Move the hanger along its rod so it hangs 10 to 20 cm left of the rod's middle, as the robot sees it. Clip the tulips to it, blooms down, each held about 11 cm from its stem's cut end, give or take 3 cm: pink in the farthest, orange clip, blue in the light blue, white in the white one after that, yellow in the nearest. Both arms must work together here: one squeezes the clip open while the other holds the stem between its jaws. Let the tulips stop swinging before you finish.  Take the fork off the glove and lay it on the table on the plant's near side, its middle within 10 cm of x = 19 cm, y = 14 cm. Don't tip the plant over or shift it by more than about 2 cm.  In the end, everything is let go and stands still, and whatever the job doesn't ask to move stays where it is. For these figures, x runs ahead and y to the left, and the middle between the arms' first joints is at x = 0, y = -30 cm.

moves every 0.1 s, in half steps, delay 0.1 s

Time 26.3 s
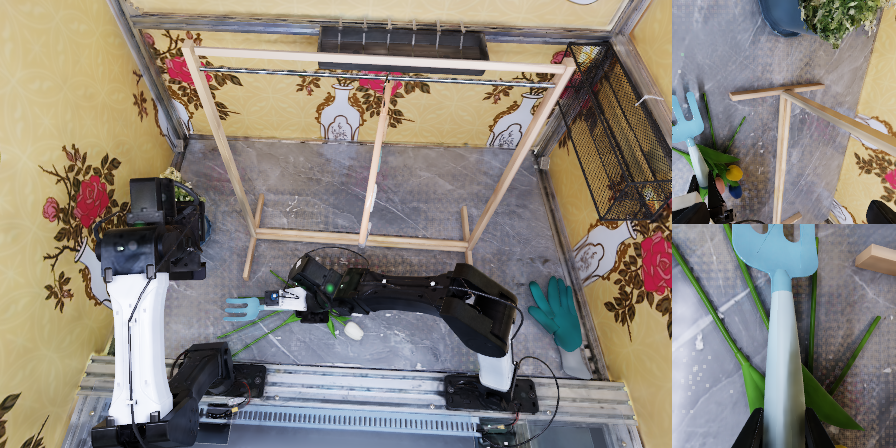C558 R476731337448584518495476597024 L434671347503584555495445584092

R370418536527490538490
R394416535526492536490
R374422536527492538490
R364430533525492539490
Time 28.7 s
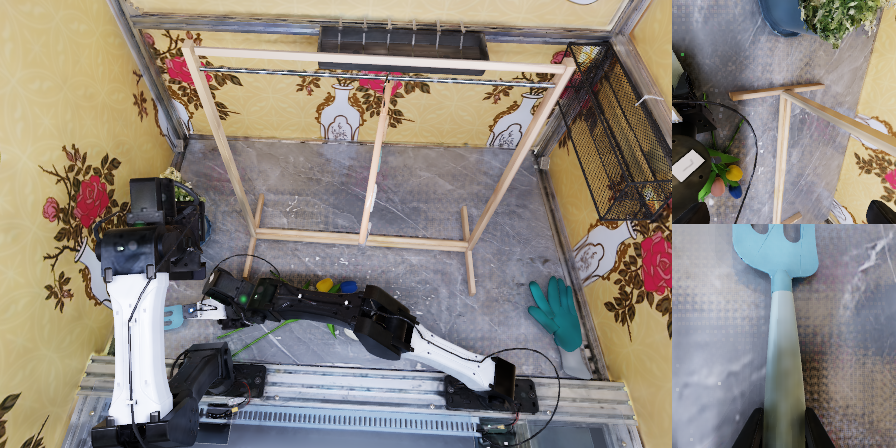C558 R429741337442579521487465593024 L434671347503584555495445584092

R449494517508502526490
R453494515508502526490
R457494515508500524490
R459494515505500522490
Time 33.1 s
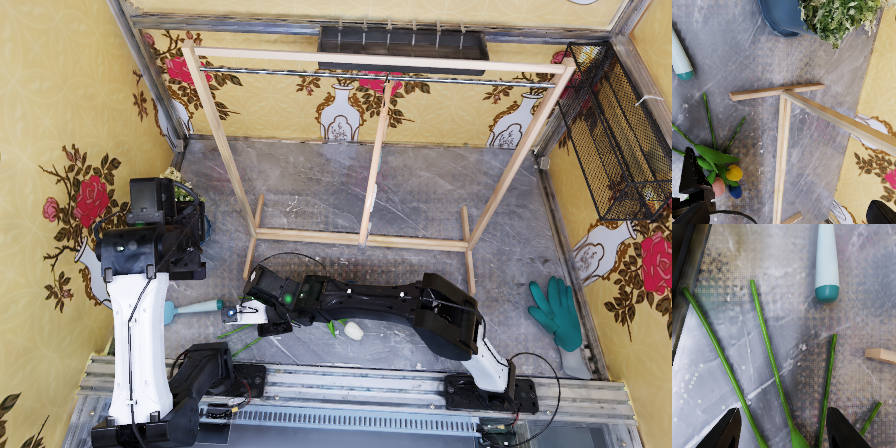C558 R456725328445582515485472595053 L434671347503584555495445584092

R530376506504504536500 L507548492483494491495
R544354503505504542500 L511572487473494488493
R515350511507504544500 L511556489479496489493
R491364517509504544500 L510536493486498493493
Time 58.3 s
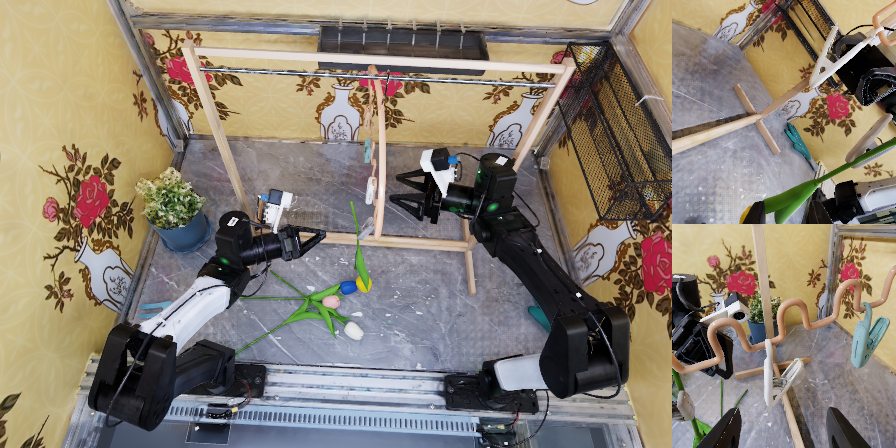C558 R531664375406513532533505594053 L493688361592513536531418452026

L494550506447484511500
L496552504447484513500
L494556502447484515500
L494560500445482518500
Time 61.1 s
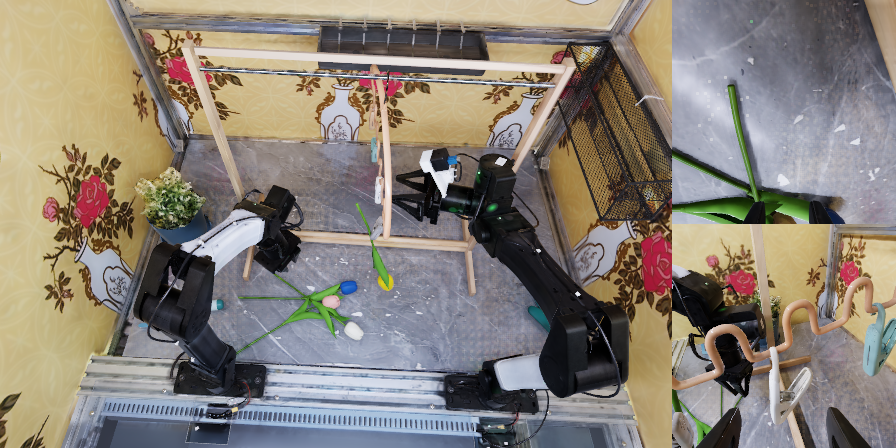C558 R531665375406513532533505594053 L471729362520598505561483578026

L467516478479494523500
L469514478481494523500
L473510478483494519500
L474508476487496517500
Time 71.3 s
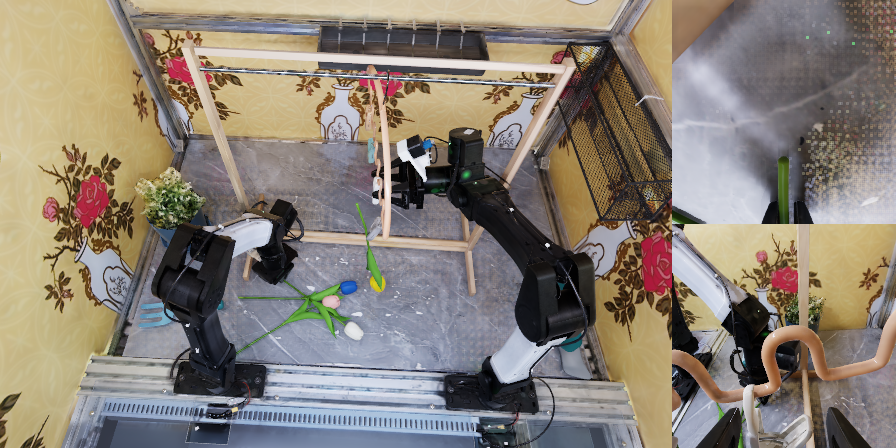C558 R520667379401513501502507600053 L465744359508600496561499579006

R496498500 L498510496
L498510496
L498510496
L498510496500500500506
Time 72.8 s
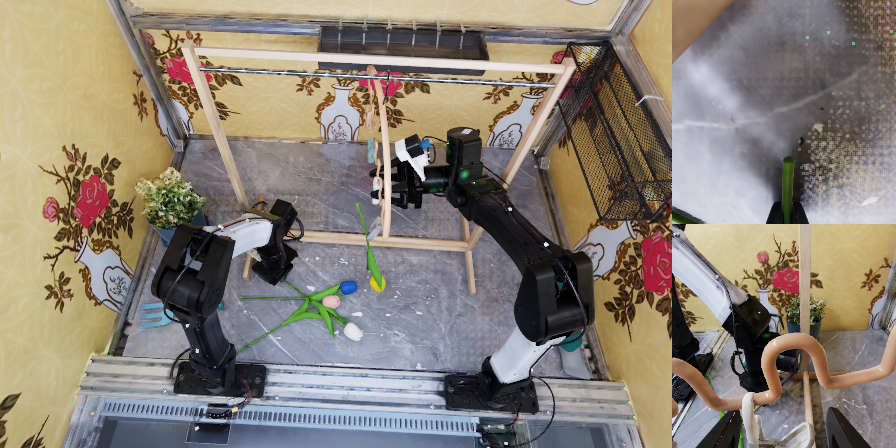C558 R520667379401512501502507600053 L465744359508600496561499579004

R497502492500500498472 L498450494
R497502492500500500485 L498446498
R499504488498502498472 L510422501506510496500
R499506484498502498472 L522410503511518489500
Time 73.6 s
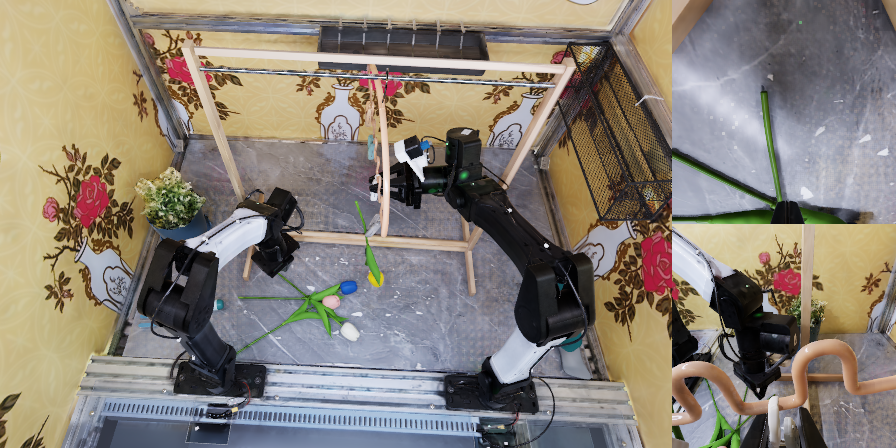C558 R519666378401512501501504600017 L469730360514599503570488570000

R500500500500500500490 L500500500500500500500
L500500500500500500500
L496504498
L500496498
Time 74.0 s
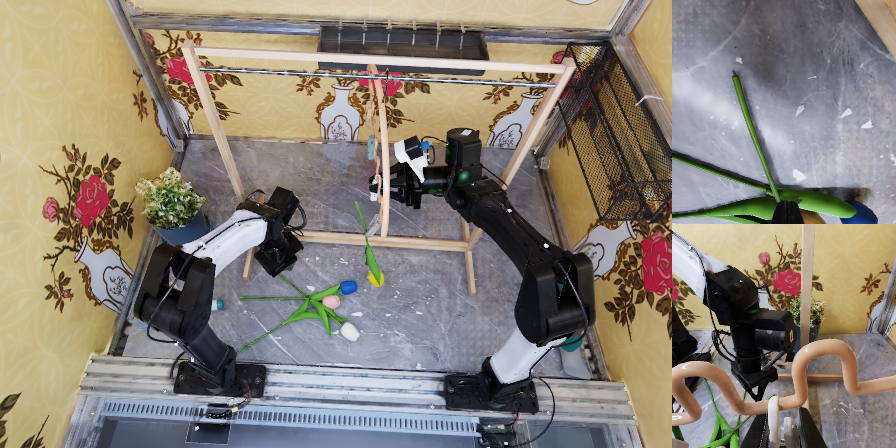C558 R519666378401512501501504600017 L472728360518598504576484563000

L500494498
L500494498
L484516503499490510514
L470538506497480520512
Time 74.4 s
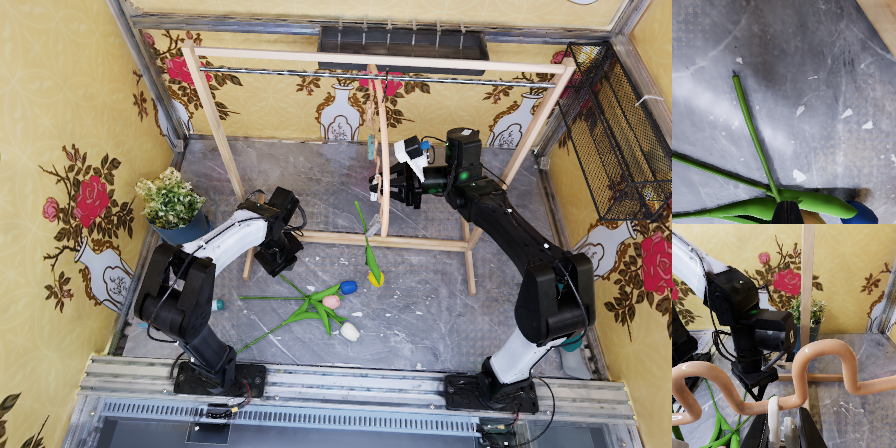C558 R519666378401512501501504600017 L472728360518598504575484564002

L470538506497482518507
L466544506495480520511
L469536510497478520511
L467536512499478522506
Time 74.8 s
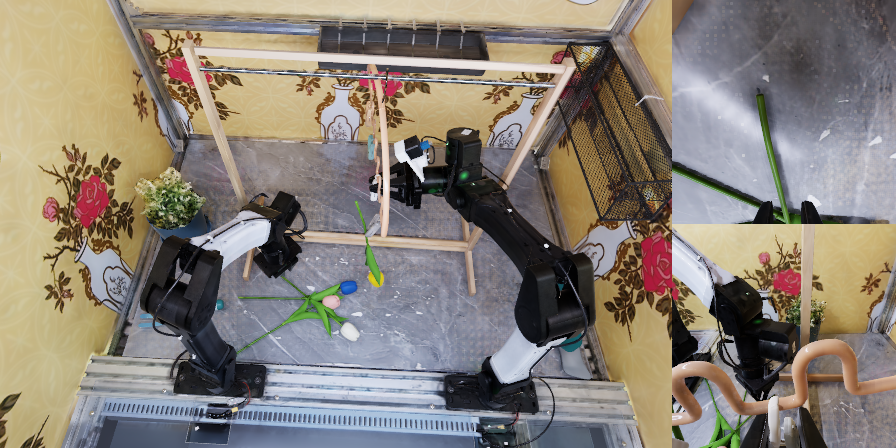C558 R519666378401512501501504600017 L468734360510600502572492569020

L471530510499480518500
L478526507501486512500
L484524505501490508500
L488524503500492506500
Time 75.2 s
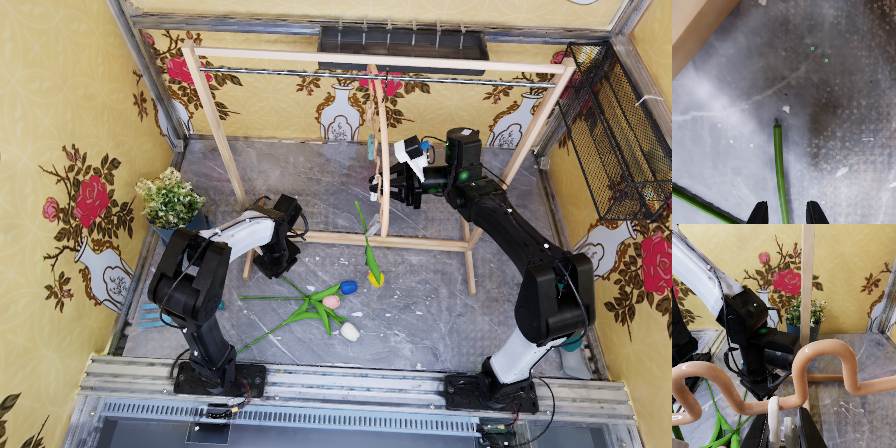C558 R519666378401512501501504600017 L466739361503600501568497573022

L490518503500494506500
L492516503502494504500
L492516503502496504500
L492518501500496504500
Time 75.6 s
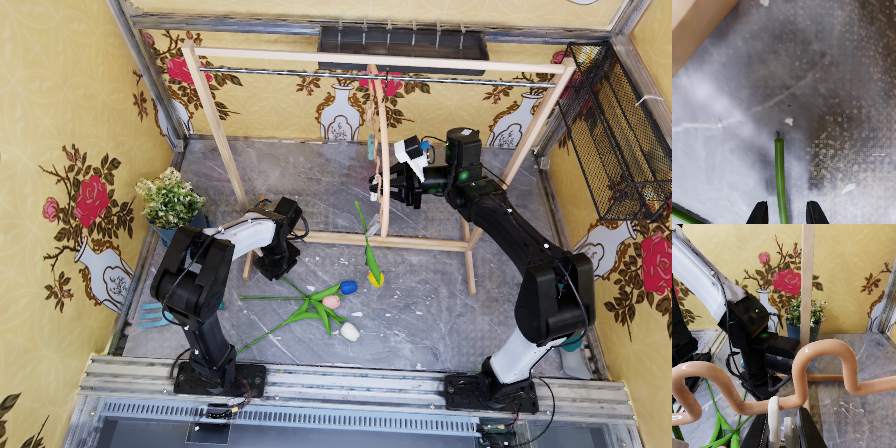C558 R519666378401512501501504600017 L465741361502600501567497574022

L492516503500496504500
L492512503500496504500
L492510501
L490506501500496504495
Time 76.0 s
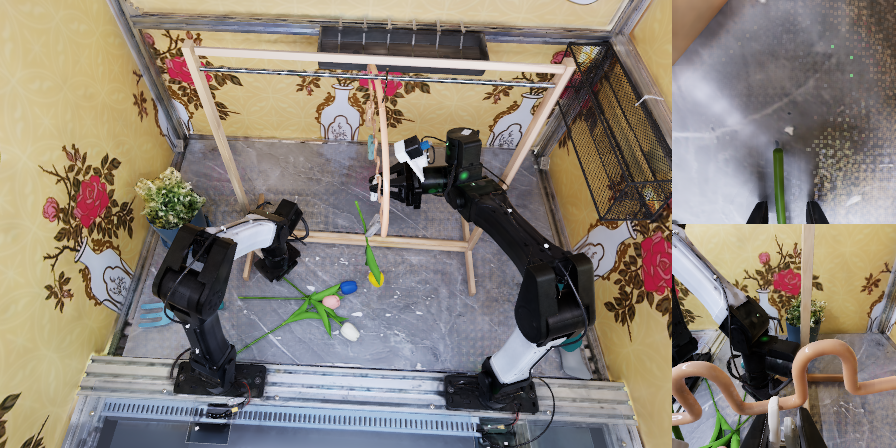C558 R519666378401512501501504600017 L465743361502600502567497574022

L490506499500496504495
L490506499500496504493
L490504499500496504500
L492504499
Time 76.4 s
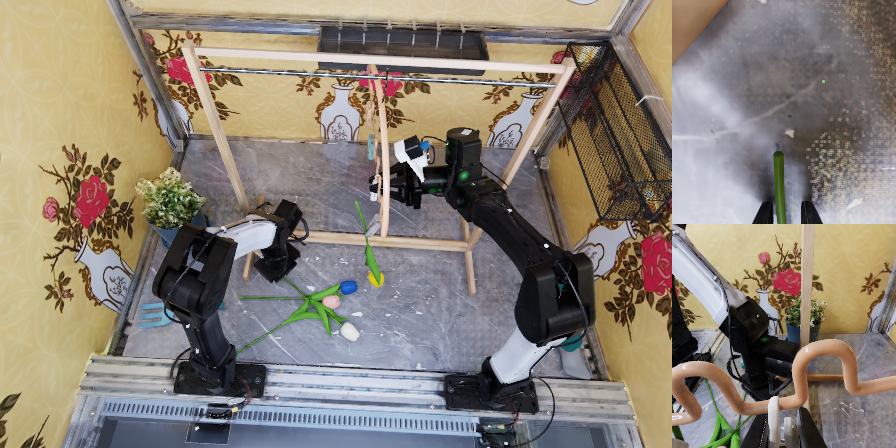C558 R519666378401512501501504600017 L465744361502600502567497574016

L494504500
L494504500
L494504500
L494504500500500504495
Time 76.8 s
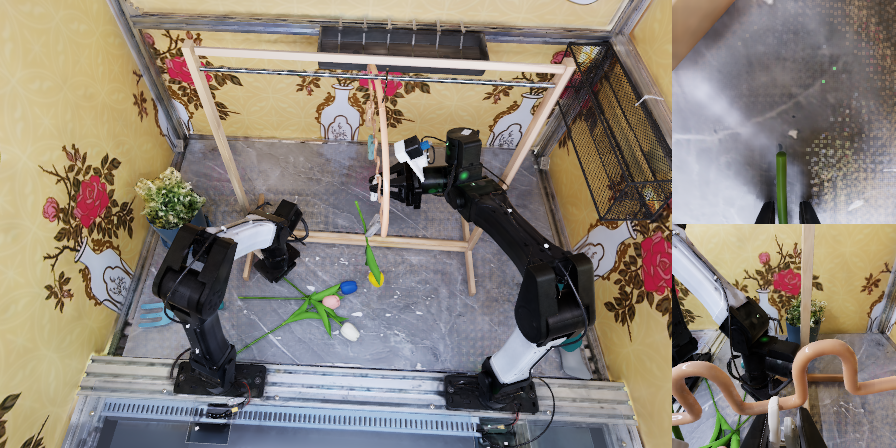C558 R519666378401512501501504600017 L465744361502600502566497575015

L494504500500500504495
L494502500
L496502502
L496502502
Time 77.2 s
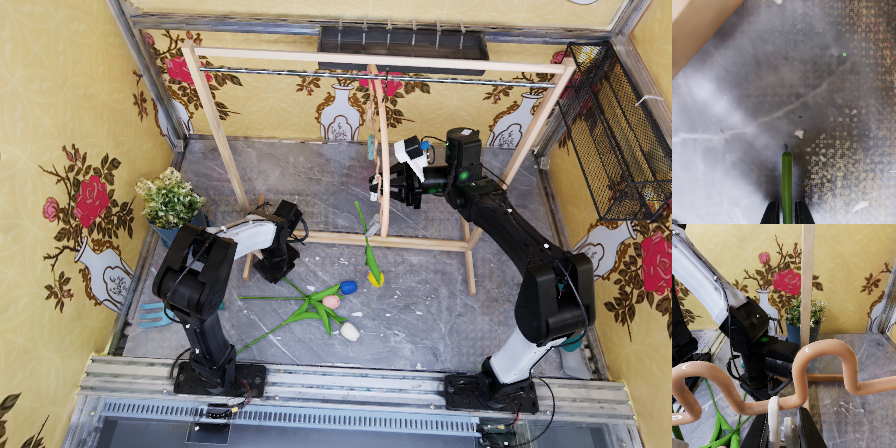C558 R519666378401512501501504600017 L465744361501600501566498575009

L496504502
L496502502
L496502502
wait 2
L496502500500500502495
L496500502500500502495
L500500502
hold
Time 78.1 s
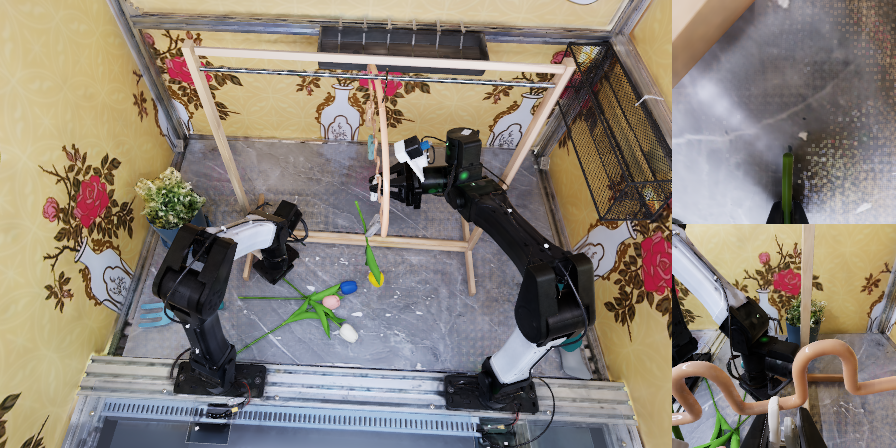C558 R519666378401512501501504600017 L464744361500600501566499575004

hold
L500500502500500500506
R500504498496500500490 L500470502
R500508498492502499490 L500440502
R500508498492502499490 L502436504
R502510496492502499490 L520416501507510490500
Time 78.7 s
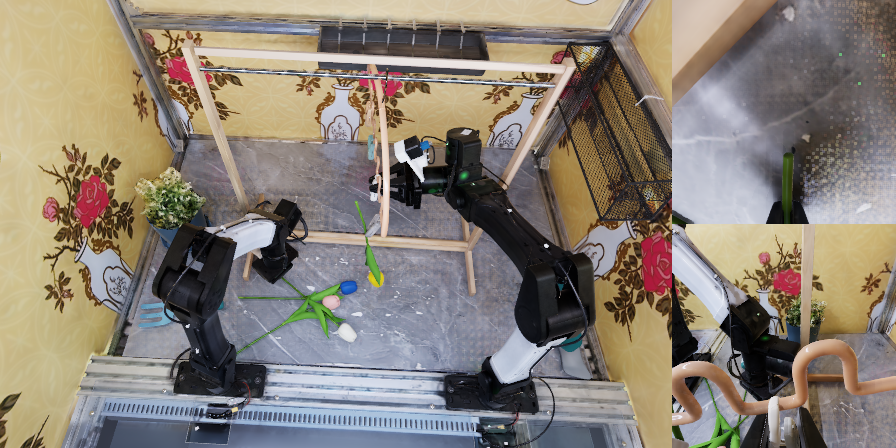C558 R519666378401512501501504600017 L463741362498600501566500576004

R502512494492502499490 L534402492511520483500
R501512492492502499490 L533416490509518483500
R501514490492502499490 L548424493513528477500
R503516490494502498490 L559436488514536473500
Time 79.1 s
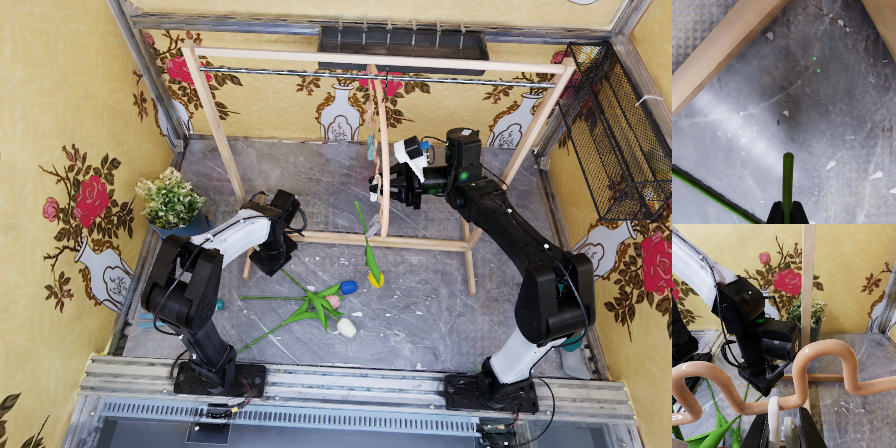C558 R519666378401512500501505600017 L464732363501600508568493573004

R501516492494502500490 L570434492518544469500
R500516494494504502490 L572428499524548466500
R498514496494506504490 L569430508528548466500
R496514498494508506490 L567430512530548466500
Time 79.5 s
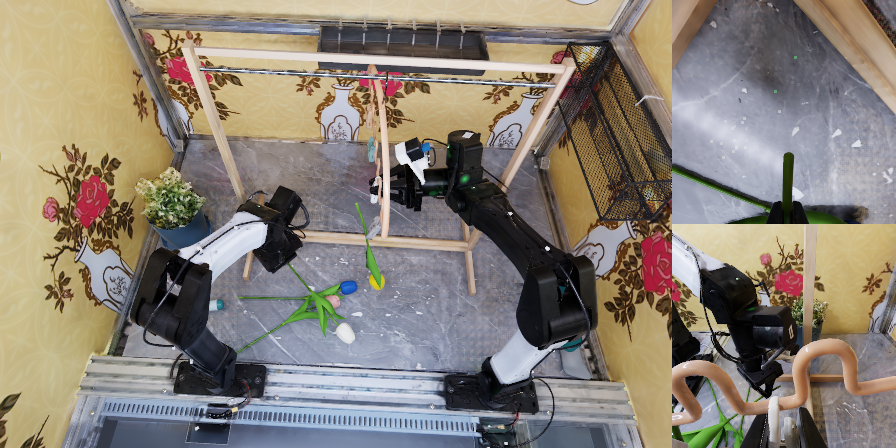C558 R519666377401511501501505600017 L470726364511598516577481560004

R494514500494508506490 L565426516532548466500
R494516502496508506490 L563422520536548466500
R494516504496508506490 L560418524538548465500
R494514502496508506490 L558414526542548467500
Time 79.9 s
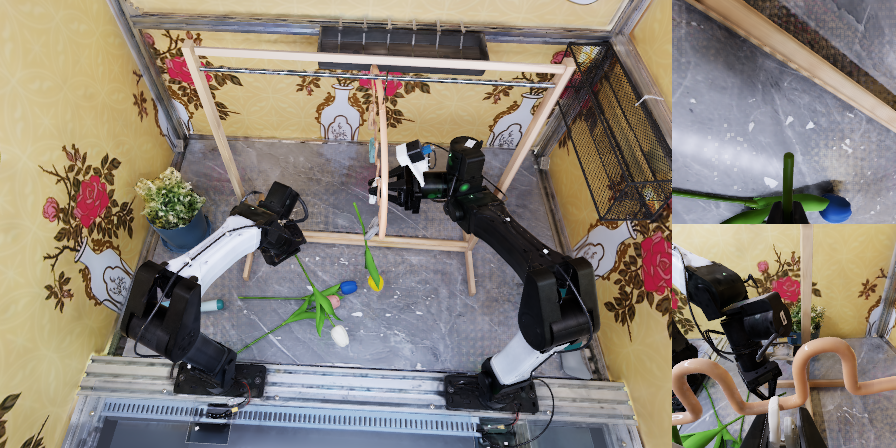C558 R518666376400507503504506600017 L476719367525593526584466542004

R494516502494508506490 L552410529544546467500
R494514500494508506490 L550408531546546469500
R496514500494508506490 L548404531548544469500
R496516500494510506490 L546400531552544471500
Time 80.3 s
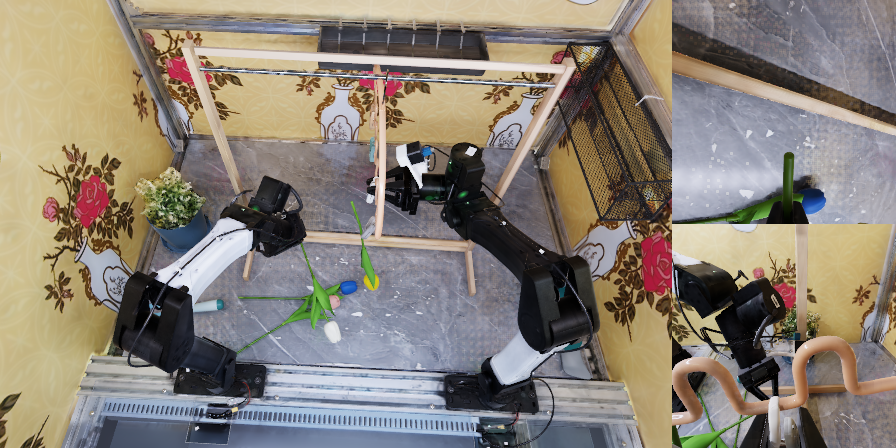C558 R518666377400503506506505600017 L479711373539585536585452521004

R496514500494510506490 L544396531554544472500
R496514500494508506490 L542390531558542472500
R496514500494508506490 L540388531560540474500
R498514500494508506490 L538386530563540476500
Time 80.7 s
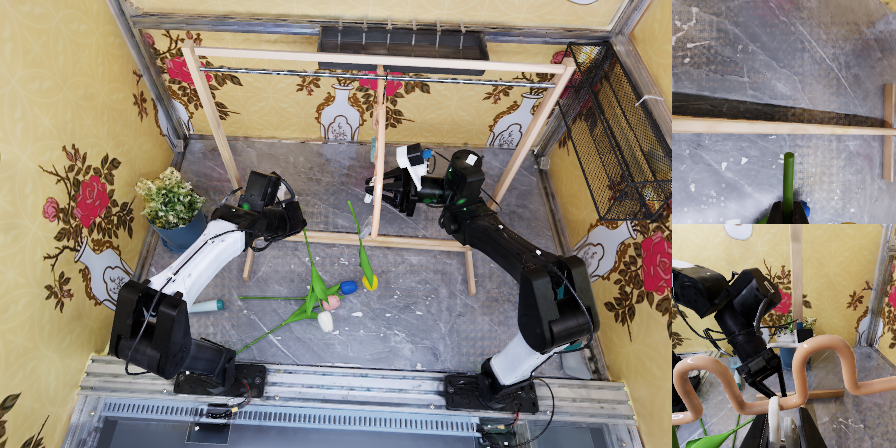C558 R517666377400499510510506599017 L482702380552571548582443497004

R496514500494508506490 L538382528565538478500
R496514500494508506490 L536380528567538480500
R496514502494508506490 L536380524569536482500
R498514502495508508490 L535380522571534483500
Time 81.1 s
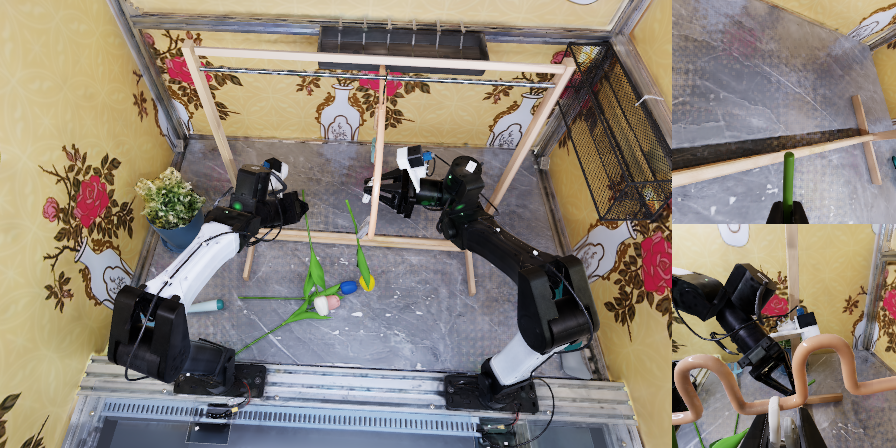C558 R516665377401497512512506599017 L483695385559558556578441479004

R498514504497508508490 L537380518573534483500
R496514504497508508490 L539380516575532483500
R496514504497508508490 L541380511577532483500
R496514506497508508490 L545382507577530483500
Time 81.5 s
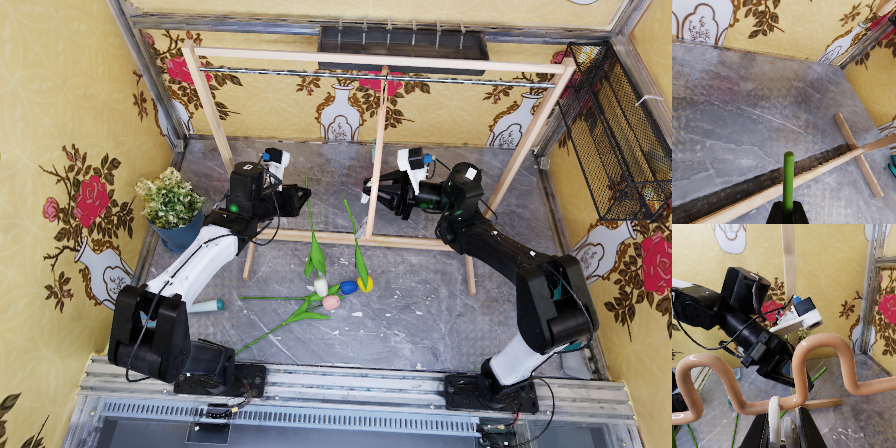C558 R516665376401493515514507599017 L485687390566541563573446459004

R497514508499510508490 L550386499575530481500
R497512508499510508490 L554392493575530477500
R497512508499510508490 L563396480570532471500
R499512508499510508490 L568396468568534468500
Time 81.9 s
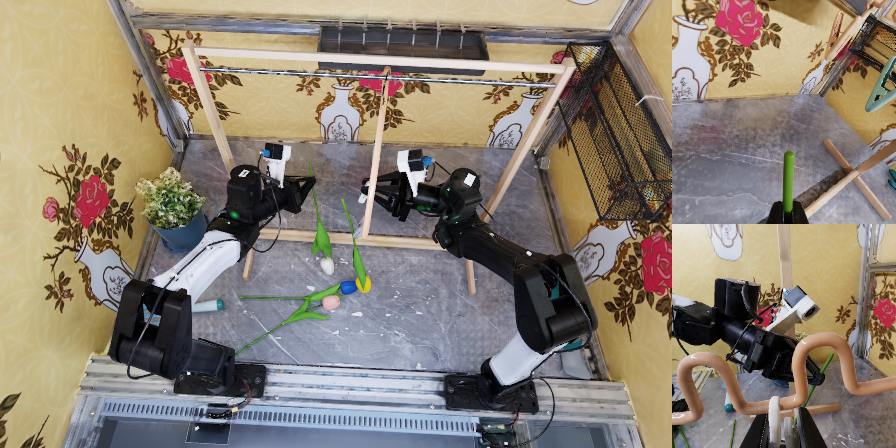C558 R515665377402490518517507598017 L488680394571520567567455442004

R499512510499510508490 L569390453562534464500
R499512508499508508490 L561390446556534462500
R499512508499508508490 L553396445550530463500
R501512508498508506490 L543408445542528467500
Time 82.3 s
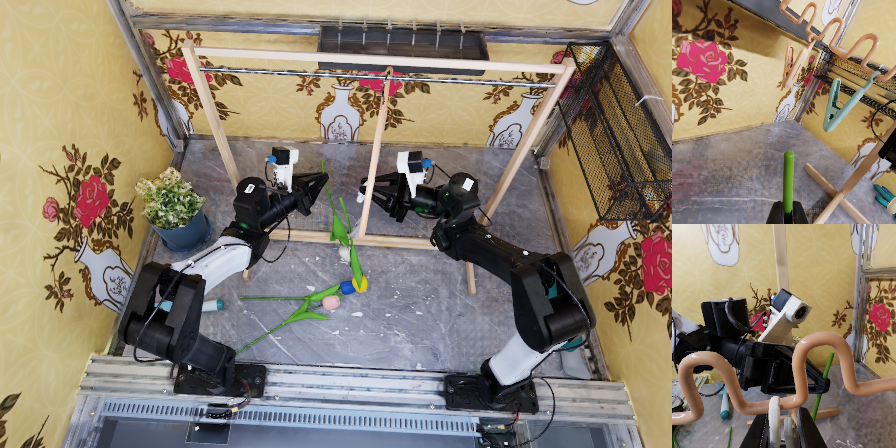C558 R514665377403487520519507598017 L495675392578497563556459428004

R501512508498506506490 L537420446534526474500
R501512508498506504490 L531426446531526478500
R501512508498506504490 L529432448527524480500
R500512506496506504490 L529442450523524482500
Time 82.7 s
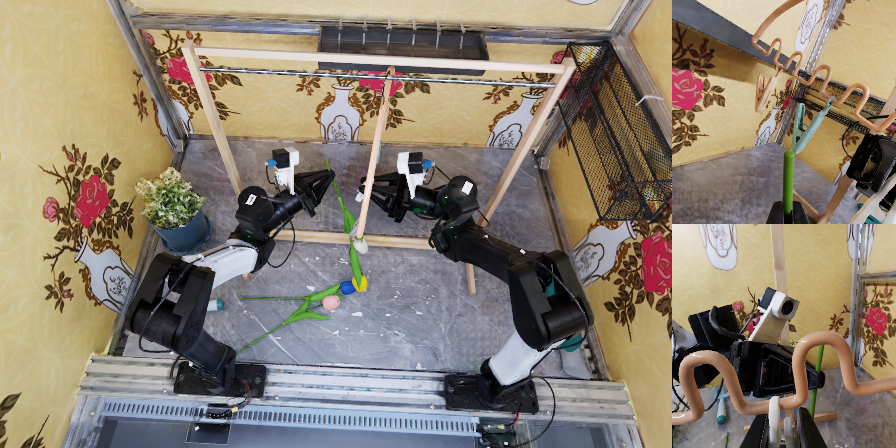C558 R514665377404485522521507598017 L499669390580482558548460422004

R500512504496504502490 L529450450521524485500
R498510502 L527454452521522485500
R498512502 L523458456519520489500
R498512502 L521460459518518493500
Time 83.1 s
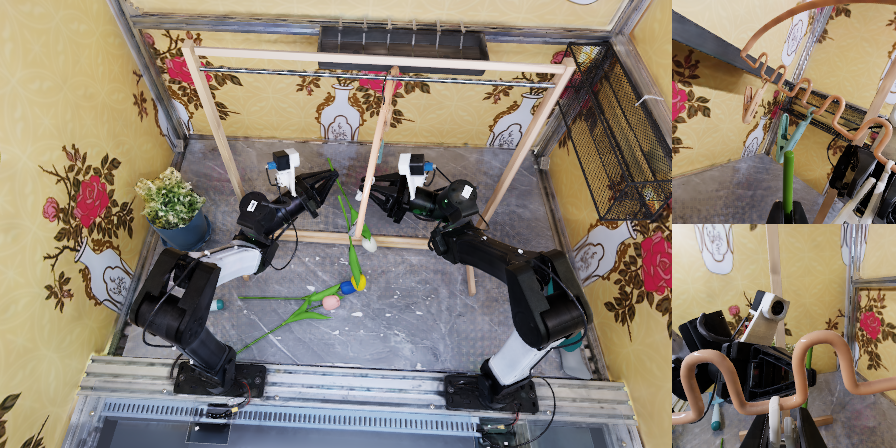C558 R514665378404482524523506597017 L501667388580474554542460419004

R498512502 L518460463516516497500
R498510502 L518464465516516497500
R498510502 L518466465516516497500
R498510502 L516466465516516499500
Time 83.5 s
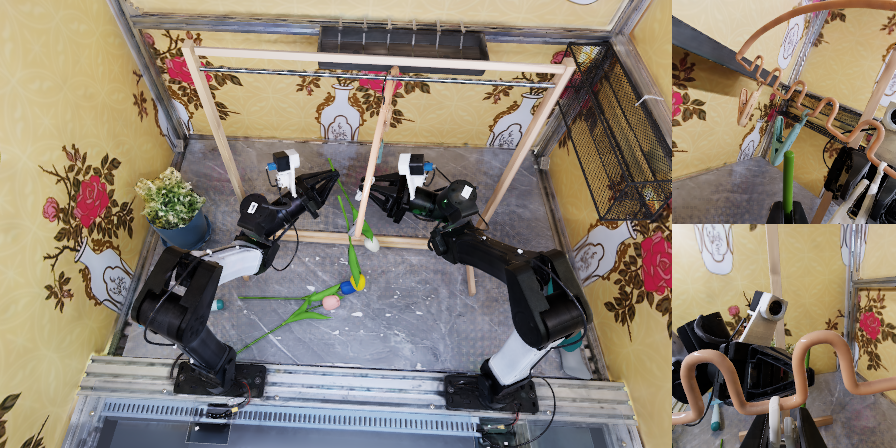C558 R514665378405482524523506597017 L501666386580472552540461417004

R500510502 L514470469514514499500
R500510502 L509476479510510499500
R500508500 L505478486508504499500
R500508500 L501480492506502498500
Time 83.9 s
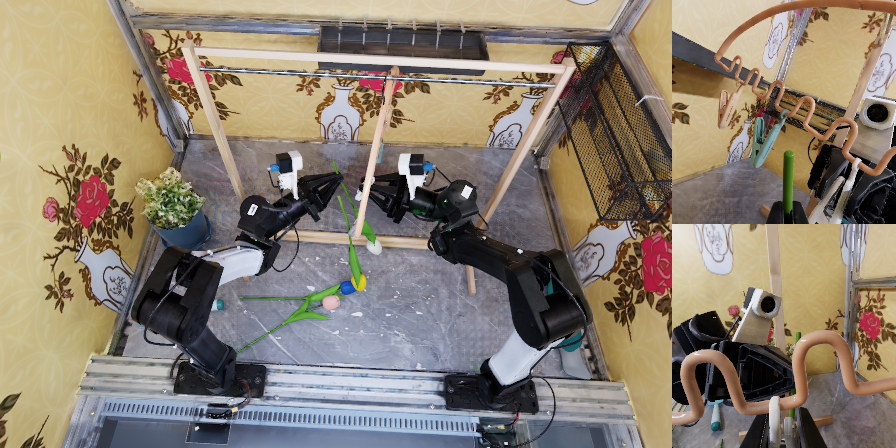C558 R514665378405482524523506597017 L503665383583471547535464414004

R500508500 L498482496
R500508500 L498488502
R500508500 L498494504
R500508500 L498496504
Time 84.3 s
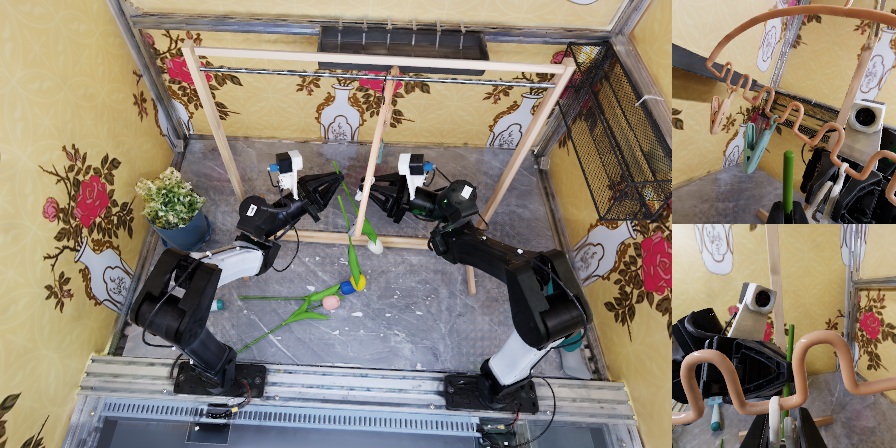C558 R514665378405482524523506597017 L503663382584469545534465413004

R500506500 L498500504
R500506500
R500506500
R500506500
R500506502
R500506502 L506494500
R500506502 L514488499
R500506502 L518486499
R500506502 L520490499
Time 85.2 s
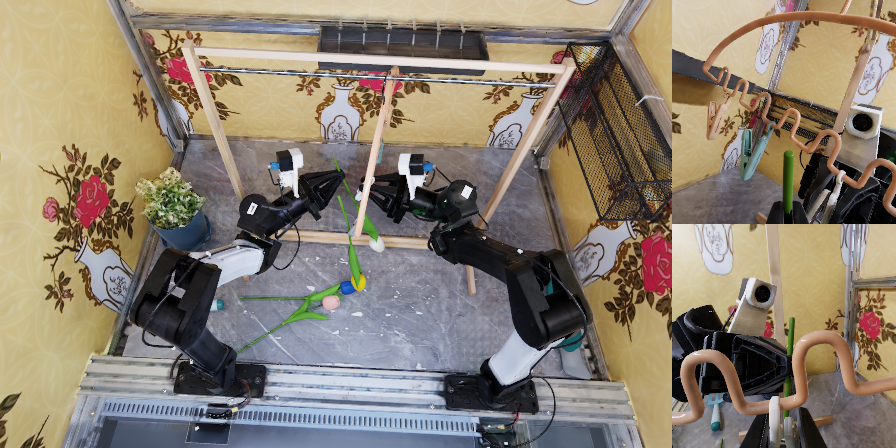C558 R514665378405482524523506597017 L504661382584468544533466412004

R500506502 L516496501496496502500
R500506502 L514500507493488508500
R500506502 L513502511489482513500
R500506502 L509502511491482513500
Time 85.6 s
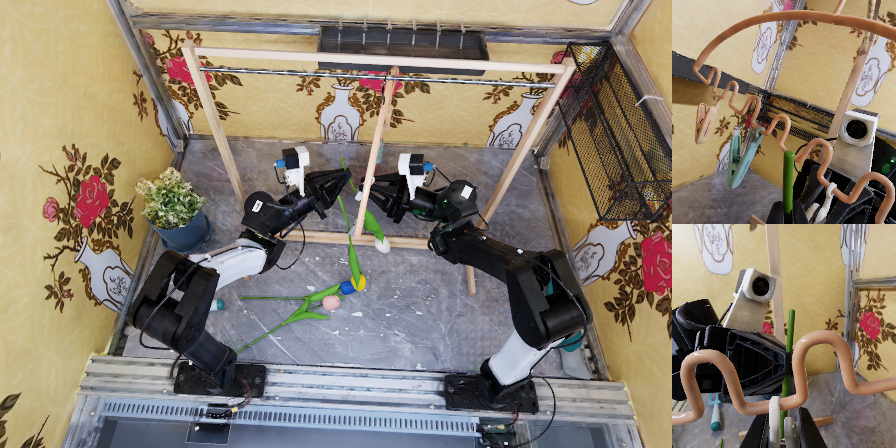C558 R514665378405482524523506597017 L507659381584469545534465413004

R500506502 L505508512493488510500
R500506502 L503514510495492508500
R500506502 L503516510496494506500
R500506502 L502512506498496506500
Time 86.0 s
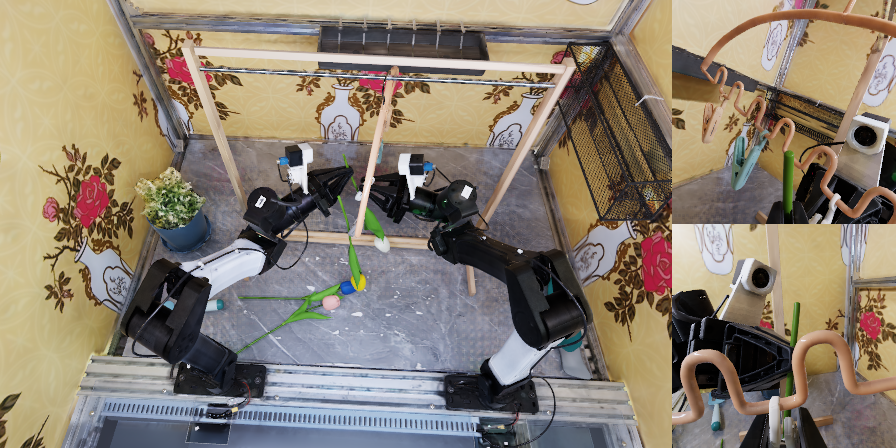C558 R514665378405482524523506597017 L508658382583473550539463416004

R498506502 L502508504500496504500
R498506502 L502506504
R500506502
R500506502
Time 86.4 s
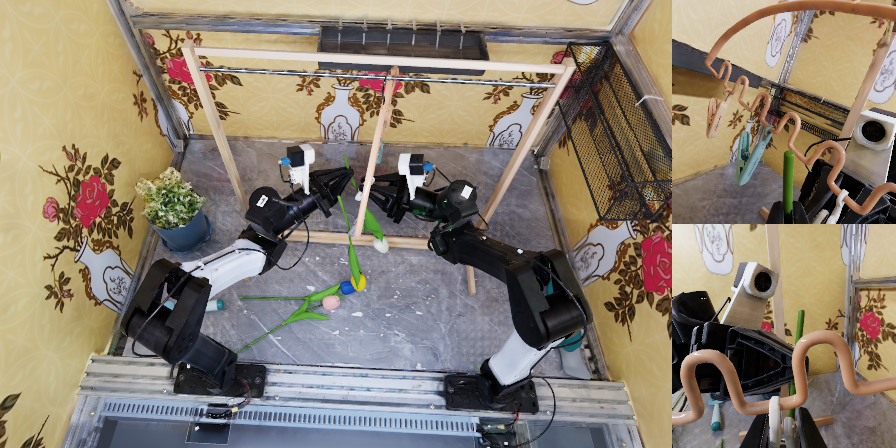C558 R514665378405482524523506597017 L508659383582475551541463416004

R500506502
R500506502
R500506502
R500506502
R500506502
R500506506498500500537
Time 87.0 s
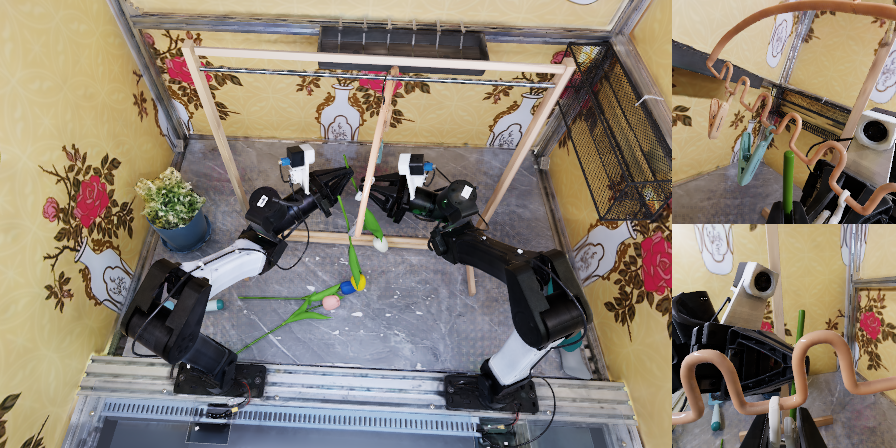C558 R514665378405482524523506597017 L508659383582475551541464416004

R501506510498500500537
R501498512502500502528
R506444504525500508500
R508406495541500513500
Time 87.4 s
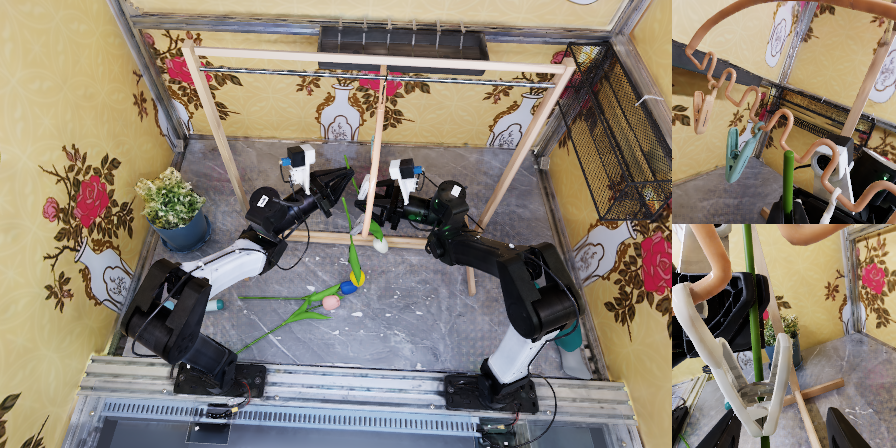C558 R513679380403495526523526594053 L508659383582475551541464416004

R508396493545502515500
R508394495547502515500
R508394495549502515500
R508392495549502517500
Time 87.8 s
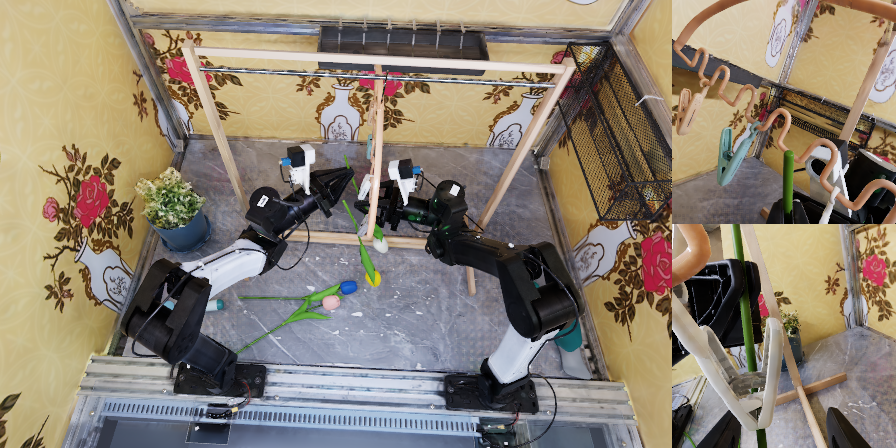C558 R513680380403495525523528593053 L508659383582475551541464416004

R508392495551502517500
R508396493549502515500
R505412490543502513500
R505430486537502512500
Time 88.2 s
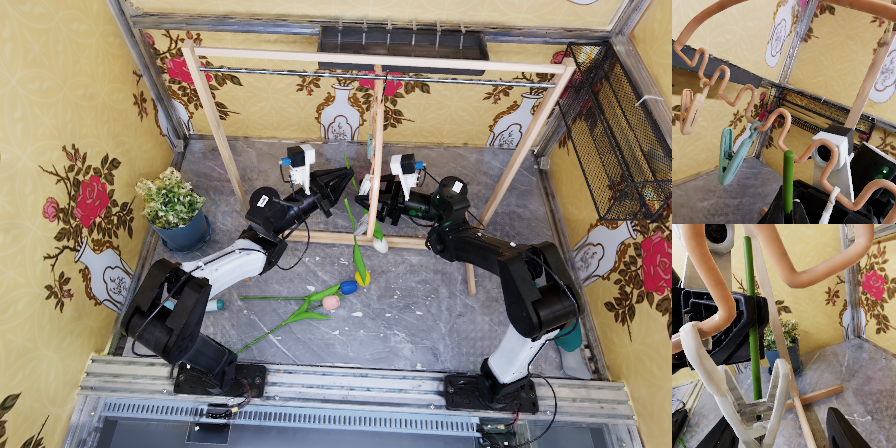C558 R513674381404491525522522595053 L508659383582475551541464416004

R505446486529502510500
R503462492522502507500
R502476494514502505500
R500486498508502503500
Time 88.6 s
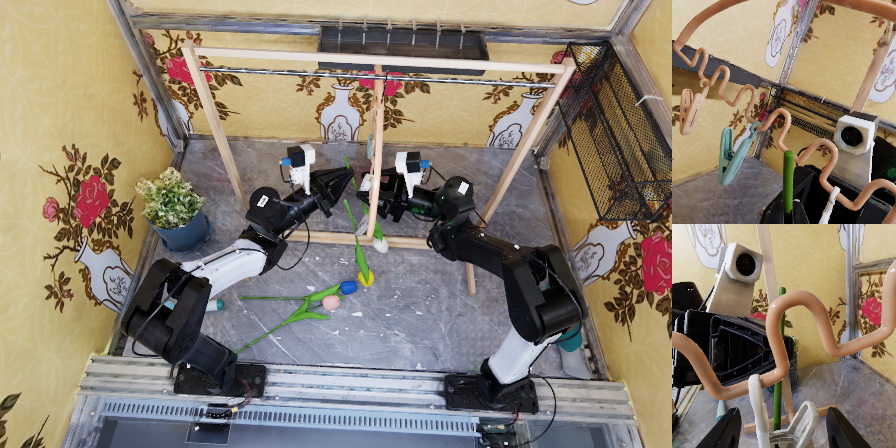C558 R514668380404485523522511597053 L508659383582475551541464416004

R500492500
hold
hold
hold
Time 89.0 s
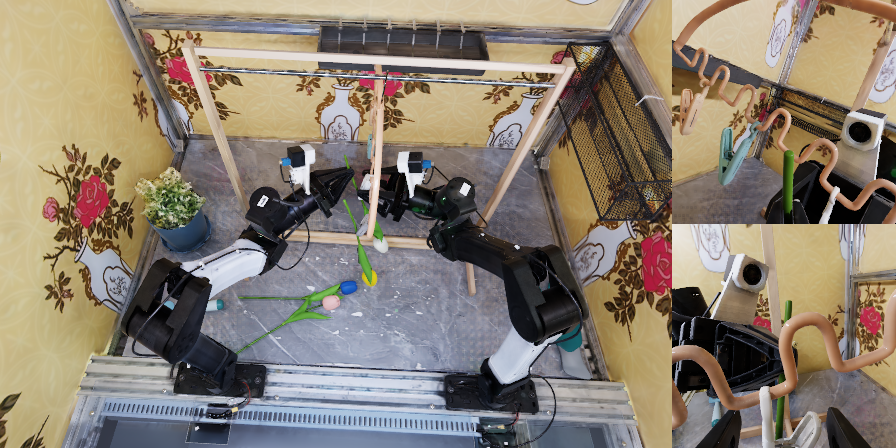C558 R514666380404483524523508597053 L508659383582475551541464416004

hold
hold
hold
hold
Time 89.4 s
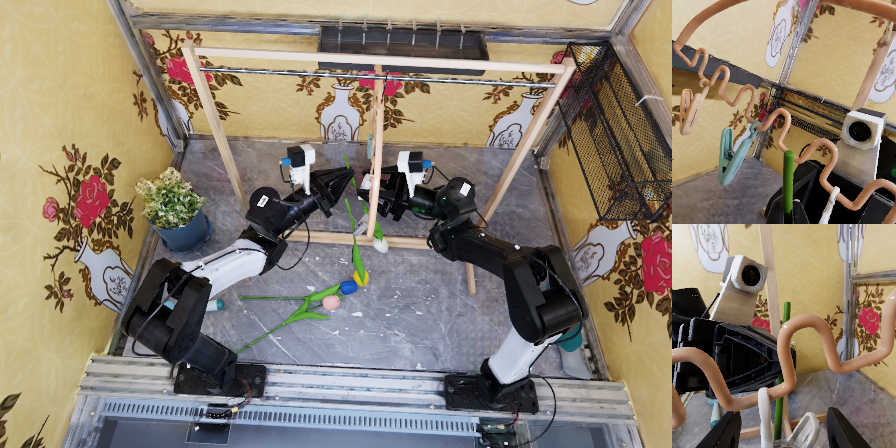C558 R514666380404483524523508597053 L508659383582475551541464416004

hold
hold
hold
hold
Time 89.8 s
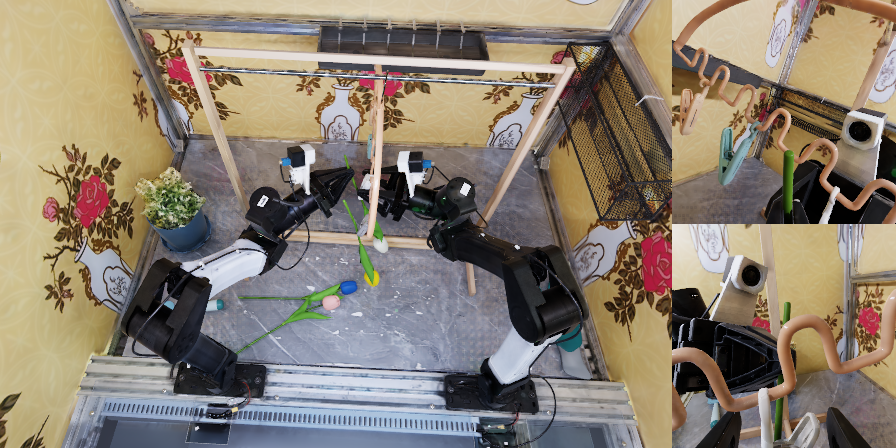C558 R514666380404483524523508597053 L508659383582475551541464416004

hold
hold
hold
hold
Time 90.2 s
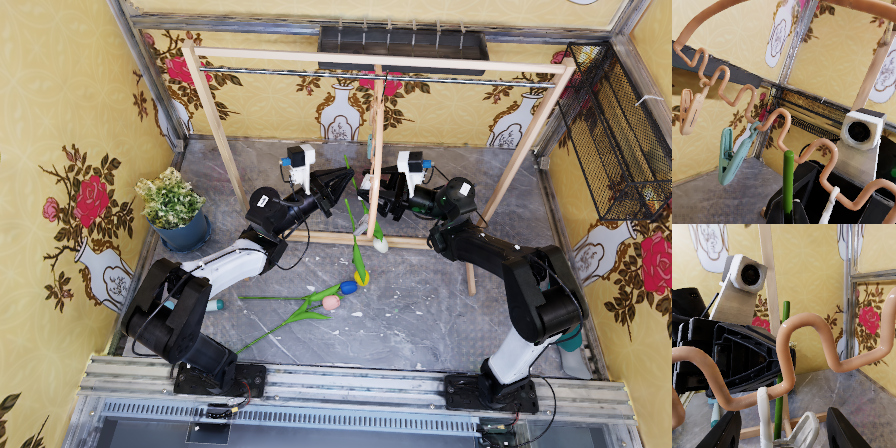C558 R514666380404483524523509597053 L508659383582475551541464416004

hold
hold
hold
hold
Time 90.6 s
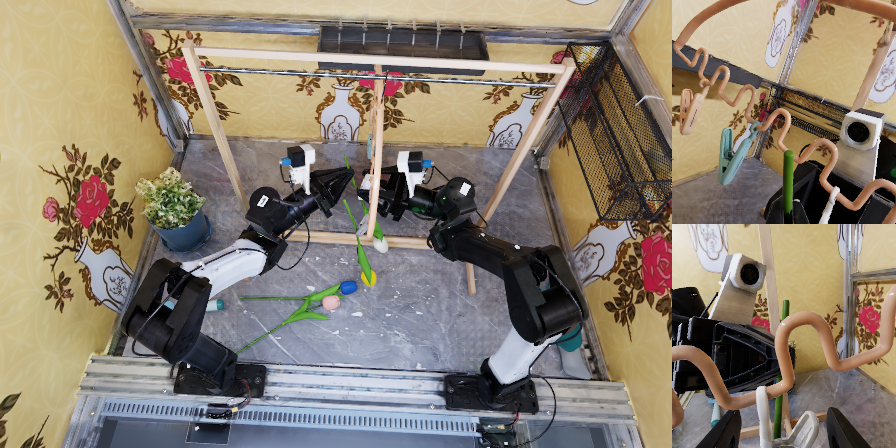C558 R514667380404484524523509597053 L508659383582475551541464416004

hold
hold
hold
hold
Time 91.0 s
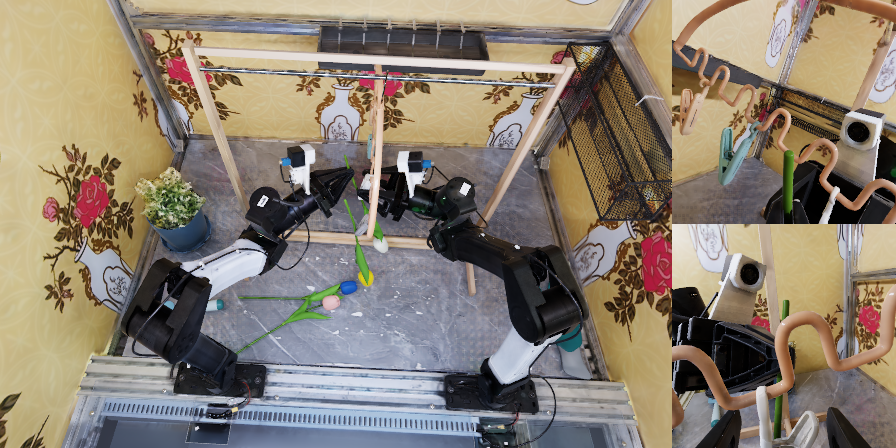C558 R514667380404484524523509597053 L508659383582475551541464416004

hold
hold
hold
hold
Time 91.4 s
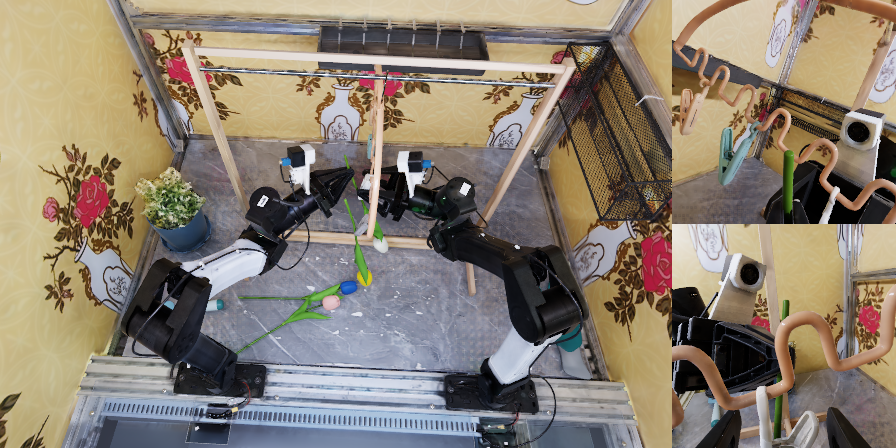C558 R514667380404484524523509597053 L508659383582475551541464416004

hold
hold
hold
hold
